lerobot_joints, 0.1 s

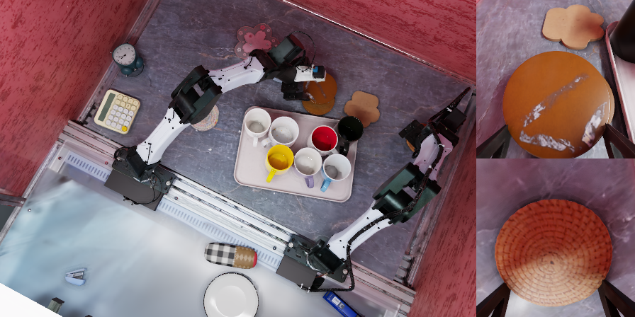R joints -17 134 103 -46 1 7, 474 -450 14, 20 -9 -98, -39 -92 0, 95. L joints -27 140 109 -21 31 36, 486 -46 51, 22 -69 -69, -96 -28 -2, 94. Camera -53 -59 1299, 17 9 -98, 44 -90 0
{"right_j1.pos": -16.8, "right_j2.pos": 133.9, "right_j3.pos": 102.9, "right_j4.pos": -46.2, "right_j5.pos": 0.9, "right_j6.pos": 6.6, "right_grip.pos": 99, "left_j1.pos": -27.5, "left_j2.pos": 140.3, "left_j3.pos": 108.8, "left_j4.pos": -21.2, "left_j5.pos": 30.9, "left_j6.pos": 36.2, "left_grip.pos": 98}

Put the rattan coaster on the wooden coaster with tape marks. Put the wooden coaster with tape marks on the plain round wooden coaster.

{"right_j1.pos": -16.7, "right_j2.pos": 129.9, "right_j3.pos": 102.5, "right_j4.pos": -46.4, "right_j5.pos": 1.1, "right_j6.pos": 6.7, "right_grip.pos": 96, "left_j1.pos": -29.1, "left_j2.pos": 141.7, "left_j3.pos": 108.2, "left_j4.pos": -21.4, "left_j5.pos": 31.1, "left_j6.pos": 36.8, "left_grip.pos": 91}
